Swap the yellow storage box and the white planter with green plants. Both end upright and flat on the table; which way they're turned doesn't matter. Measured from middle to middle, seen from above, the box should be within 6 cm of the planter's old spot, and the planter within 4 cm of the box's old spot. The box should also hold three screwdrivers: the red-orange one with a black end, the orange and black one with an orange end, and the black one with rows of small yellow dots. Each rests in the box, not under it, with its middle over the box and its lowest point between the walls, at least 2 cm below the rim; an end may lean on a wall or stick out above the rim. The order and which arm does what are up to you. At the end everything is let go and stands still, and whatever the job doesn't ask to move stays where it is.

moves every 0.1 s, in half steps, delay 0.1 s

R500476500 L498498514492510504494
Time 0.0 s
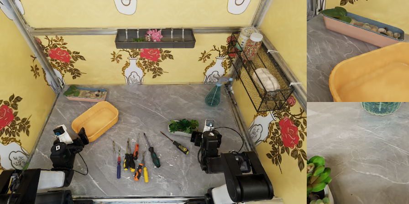C550 R562714376518544588598496481092 L399699367487523596596479518092

R500452500 L496498526484522505494
R497436503500486500500 L496492539478534510485
R493436508499474497500 L502490545475544513487
R491464503489460494500 L514504540467552512481
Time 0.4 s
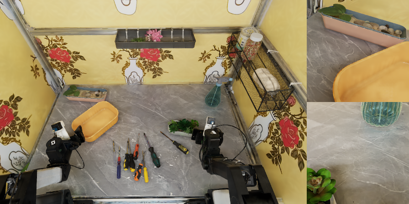C550 R562706377516541590599497483092 L396698371492528596597481514078

R484488499484450493500 L518514535462554513487
R475490500484442493500 L520518534460556512481
R466484501487438494500 L520522530460556512487
R459478503491436495500 L517522526461556510488
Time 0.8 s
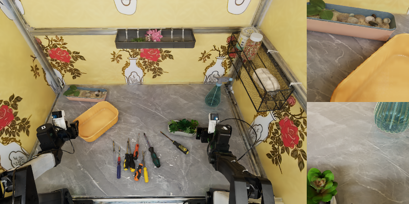C550 R563703376501547588600494502092 L395696379509542590599488495054

R457476503493436496500 L515520524461556510494
R457482503493436496500 L514516521461554510500
R458488501491436495500 L515514520461554508500
R458492501490436497500 L516516516461554508500
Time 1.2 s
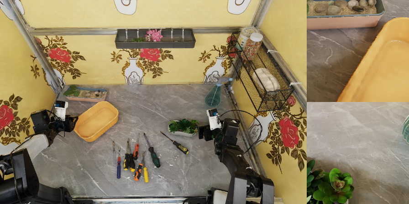C550 R560699377479550584595492529092 L395696386525558577596492475045

R458492499492436498500 L513518513461554508500
R457496496492438498500 L514520509462552507500
R458498495492438498500 L515520507462552507500
R458500493492438498500 L515522505460552506500
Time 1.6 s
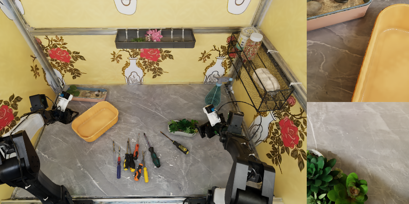C550 R556698379458554573584491554092 L394697393536571560589493455045

R461502491492440499500 L519524506460552506500
R462504488492440499500 L529538507466542501500
R461506485489442501500 L539552504471532499500
R468504481491456503500 L539548492478522497500
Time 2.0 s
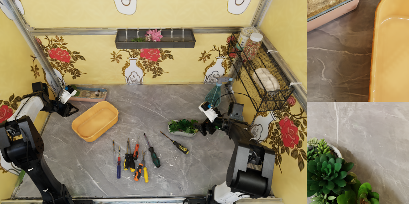C550 R553698380442557558565490575092 L393699400543580541579489439045

R467504479491456503500 L525530489486514498500
R465504478488452505500 L512510489492508498500
R463504486489446503500 L504500493
R457506484488442505500 L503498497
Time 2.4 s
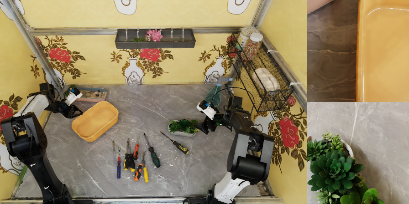C550 R552699381434561544549490587092 L397704399546583533575485435045

R454508474485440506500 L503498497
R455506471484440505500 L505500497
R458510467483454507500 L503502497
R463510465485470508500 L504506495
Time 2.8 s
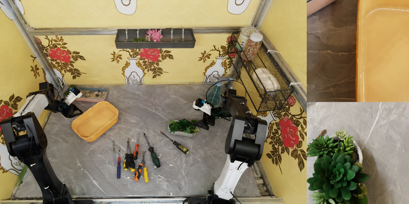C550 R548701384426564522520490597092 L397703399546583532574485434045

R469512465485482508500 L503504497
R475512475487488506500 L504500499
R476514482487490506500 L504498501
R477516486487490506500 L501498503
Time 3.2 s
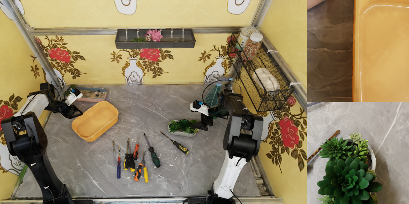C550 R546703381425564516513491599092 L397704398546583531574483434045

R481514487487492506500
R483508486487494506500 L501498503
R486502485488496505500 L504498501
R486498485488496505500
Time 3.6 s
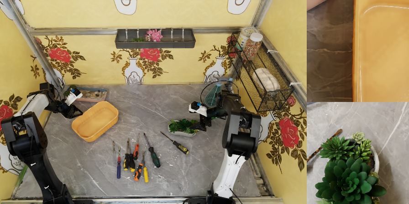C550 R545705382424564514511492599092 L397704398547583531573483434045

R488498486488496505500
R489498484488496505500
R490500484488498505500
R492502485490500505500
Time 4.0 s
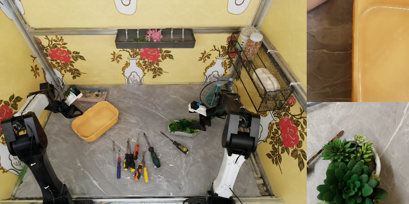C550 R544704381424564512510494599092 L397704398547583531573483434045

R494500492494500504500
R497498497
hold
hold
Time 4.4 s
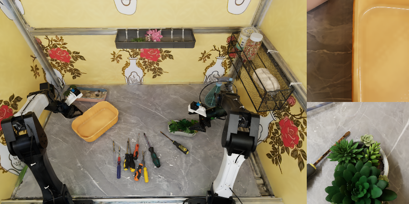C550 R544704379423563509510497599092 L397704398547583531573483434045

hold
hold
hold
hold
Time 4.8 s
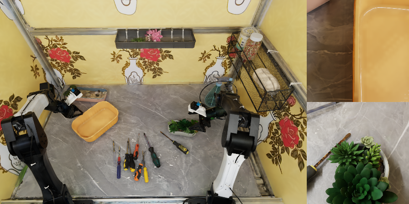C550 R543704379422562509510498599092 L397704398547583531573483434045

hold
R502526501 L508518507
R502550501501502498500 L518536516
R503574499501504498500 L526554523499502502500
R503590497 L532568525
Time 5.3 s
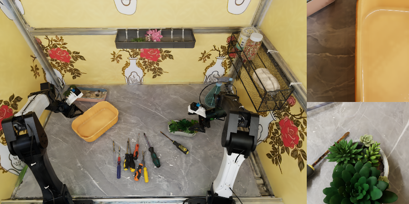C550 R543707379422562510510497599092 L398705400547582532573484434045

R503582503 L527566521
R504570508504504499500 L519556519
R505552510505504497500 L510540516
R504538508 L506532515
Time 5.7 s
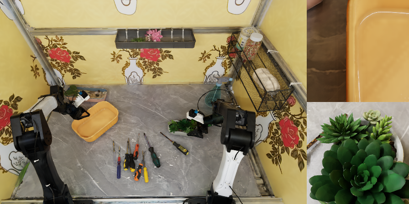C550 R543719379422562509510498599092 L403714403548582531572483432045

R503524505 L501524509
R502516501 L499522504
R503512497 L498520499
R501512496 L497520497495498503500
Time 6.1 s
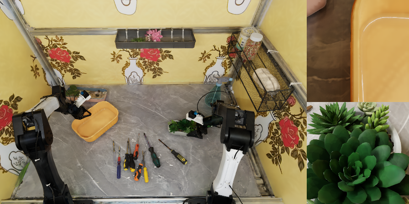C550 R543722380423562511511495599092 L404715404548581532572484432045

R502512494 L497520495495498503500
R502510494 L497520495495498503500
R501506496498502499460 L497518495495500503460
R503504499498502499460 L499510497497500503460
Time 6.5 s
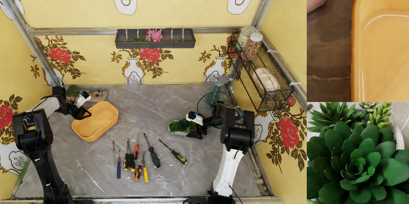C550 R543723379423562511512496599074 L404717404548582531572483433025

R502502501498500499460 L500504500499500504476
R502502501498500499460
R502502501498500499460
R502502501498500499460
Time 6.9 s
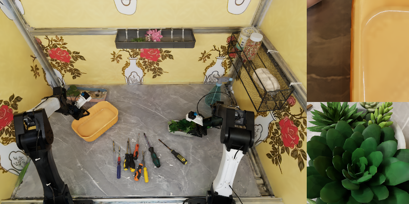C550 R543723379422562512512496599064 L404717404547582531573484433003

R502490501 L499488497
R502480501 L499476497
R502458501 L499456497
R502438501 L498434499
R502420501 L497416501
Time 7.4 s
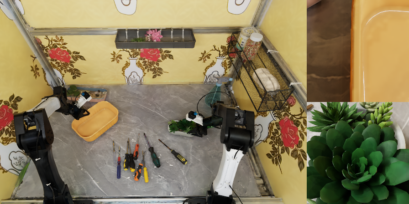C550 R544722379423563510512499599064 L404717403546584529573483434003

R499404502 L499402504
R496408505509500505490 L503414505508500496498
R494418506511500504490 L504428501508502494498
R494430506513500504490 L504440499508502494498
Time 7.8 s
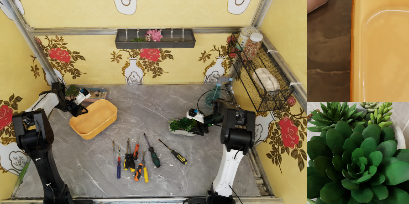C550 R544718378424565508512502599064 L403712404545585527573482434003

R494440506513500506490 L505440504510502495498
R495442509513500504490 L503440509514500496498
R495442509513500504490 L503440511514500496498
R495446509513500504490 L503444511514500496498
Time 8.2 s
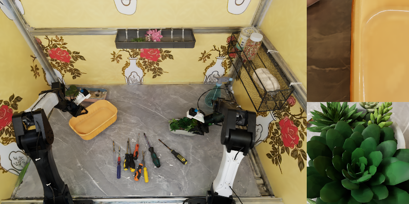C550 R544716378424565508512502599064 L403711402545585526573481435003

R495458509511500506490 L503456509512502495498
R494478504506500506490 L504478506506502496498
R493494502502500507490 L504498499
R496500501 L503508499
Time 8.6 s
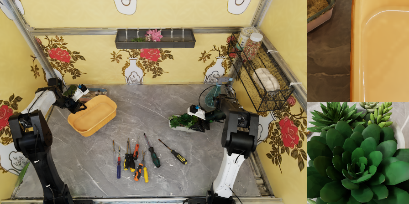C550 R544710379424564511512497599064 L404703404546583531573485433003

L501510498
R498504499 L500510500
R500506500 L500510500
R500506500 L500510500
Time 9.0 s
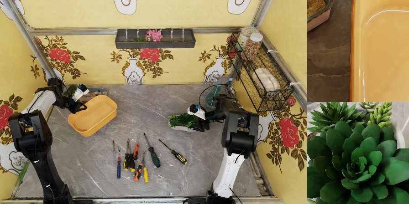C550 R543709379423562511512497599064 L404703404547583531572484433003

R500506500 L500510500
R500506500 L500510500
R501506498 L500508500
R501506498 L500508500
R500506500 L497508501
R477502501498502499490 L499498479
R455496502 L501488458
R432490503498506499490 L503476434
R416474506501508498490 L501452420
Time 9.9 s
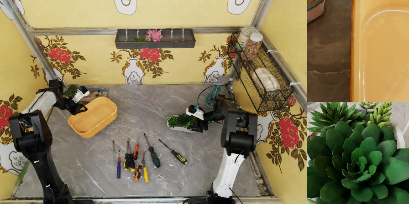C550 R540711379423562510512498599064 L405706401547584528572481433003

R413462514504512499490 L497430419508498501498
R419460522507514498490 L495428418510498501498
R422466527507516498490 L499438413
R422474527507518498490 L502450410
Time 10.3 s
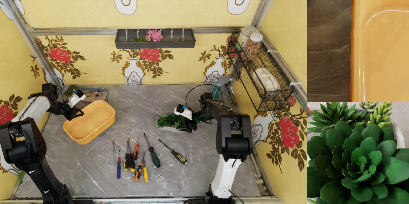C550 R524707378422562510513500599064 L404697388547583531572484433003

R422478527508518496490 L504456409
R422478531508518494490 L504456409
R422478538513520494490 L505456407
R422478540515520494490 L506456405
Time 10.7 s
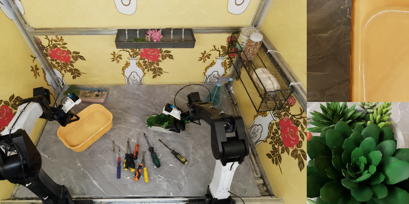C550 R511707377422562510516504599064 L404691377546583531573485433003

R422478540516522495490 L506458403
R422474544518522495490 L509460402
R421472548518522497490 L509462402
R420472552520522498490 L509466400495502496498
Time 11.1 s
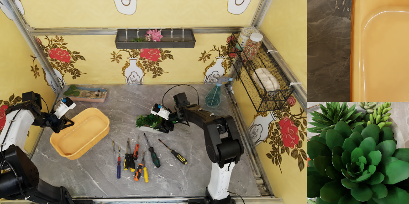C550 R497708376424564511519506598064 L404684365546583533573486433003

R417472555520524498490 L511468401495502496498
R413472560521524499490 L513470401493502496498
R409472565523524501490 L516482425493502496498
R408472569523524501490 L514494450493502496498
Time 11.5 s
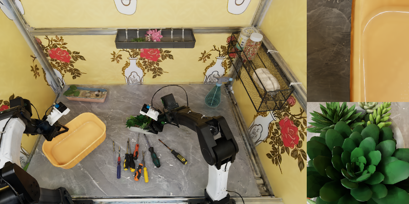C550 R483707375426566513523507597064 L403677352545583534573488433003

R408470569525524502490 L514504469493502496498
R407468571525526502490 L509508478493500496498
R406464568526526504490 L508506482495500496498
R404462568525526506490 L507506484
